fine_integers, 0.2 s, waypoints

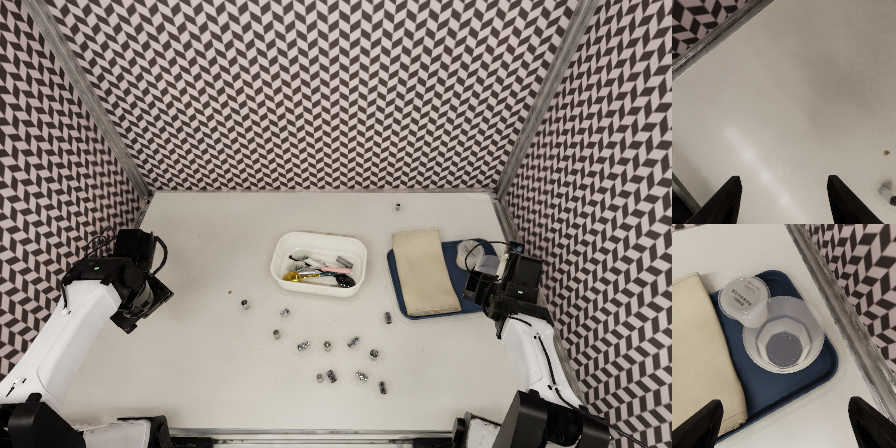R 319 -414 122, 65 -22 -73, -33 -94 -1, 90. L 252 364 153, 22 32 -92, 80 -60 -1, 59. Camera -111 -60 877, 64 1 -77, 0 -100 -1
31905,-41448,12185,27735,-4747,11069,8952,25164,36405,15316,-25969,-12999,-5200,5864

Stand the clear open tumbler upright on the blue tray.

31956,-41424,12633,27669,-4757,11261,8979,25172,36420,15312,-26043,-12901,-5243,5881
